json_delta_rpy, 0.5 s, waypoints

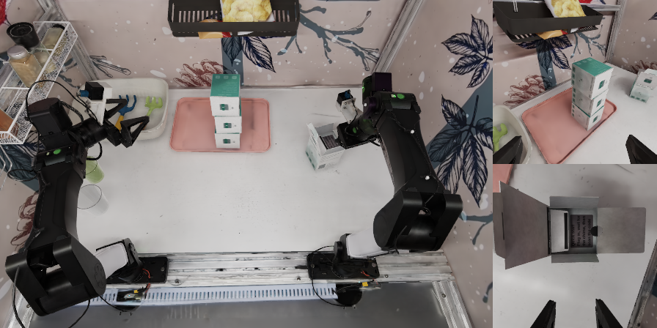R 308 -321 212, 34 4 -94, 27 -96 6, 33. L 331 262 319, 71 -68 -19, -68 -73 2, 88. Camera -172 -15 867, 53 -2 -85, -2 -100 1

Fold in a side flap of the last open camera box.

{"right": {"position": {"x": -1.4, "y": -9.1, "z": 0.9}, "rotation": {"roll": 1.7, "pitch": 7.2, "yaw": -0.7}, "grip": 0.38}, "left": {"position": {"x": 0.0, "y": -0.1, "z": 0.1}, "grip": 1.00}}
